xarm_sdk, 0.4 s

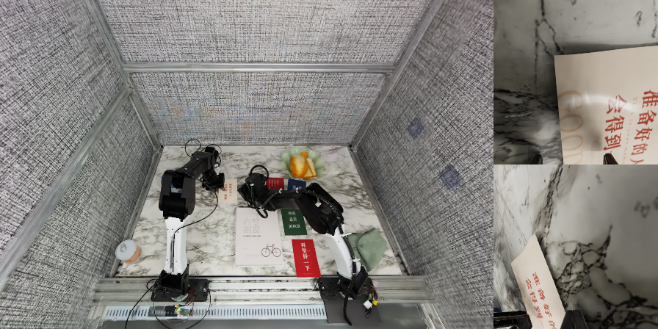R 429 89 11, 57 53 -62, -34 -54 -77, 0. L 432 197 18, 1 -22 -98, 2 -98 22, 40. Camera -128 68 889, 64 -1 -77, -1 -100 0
right.set_servo_cartesian([429.1, 89.2, 11.3, -128.9, -7.5, -41.0])
right.set_gripper_position(0)
left.set_servo_cartesian([431.9, 197.5, 17.8, 167.4, -0.3, 1.1])
left.set_gripper_position(368)

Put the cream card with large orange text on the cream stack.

right.set_servo_cartesian([427.6, 87.8, 0.4, -129.2, -7.6, -41.0])
left.set_servo_cartesian([432.6, 195.0, 10.8, 166.9, -0.4, 0.7])
left.set_gripper_position(366)
